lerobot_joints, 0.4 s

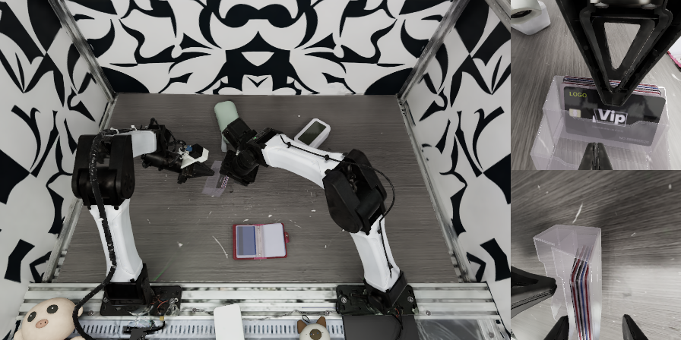R joints 45 126 101 -41 -13 62, 342 88 68, 11 43 -90, -23 -87 -45, 41. L joints 2 125 78 -48 63 99, 365 152 52, -6 -89 -45, -100 7 -2, 0. Camera -93 18 839, 51 -1 -86, 0 -100 1
{"right_j1.pos": 44.9, "right_j2.pos": 126.4, "right_j3.pos": 100.8, "right_j4.pos": -41.1, "right_j5.pos": -12.5, "right_j6.pos": 62.1, "right_grip.pos": 45, "left_j1.pos": 1.8, "left_j2.pos": 124.9, "left_j3.pos": 77.7, "left_j4.pos": -47.5, "left_j5.pos": 62.8, "left_j6.pos": 98.9, "left_grip.pos": 0}

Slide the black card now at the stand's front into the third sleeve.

{"right_j1.pos": 44.8, "right_j2.pos": 128.1, "right_j3.pos": 101.0, "right_j4.pos": -41.2, "right_j5.pos": -12.7, "right_j6.pos": 61.6, "right_grip.pos": 44, "left_j1.pos": 2.2, "left_j2.pos": 127.5, "left_j3.pos": 77.0, "left_j4.pos": -46.3, "left_j5.pos": 59.0, "left_j6.pos": 99.6, "left_grip.pos": 0}
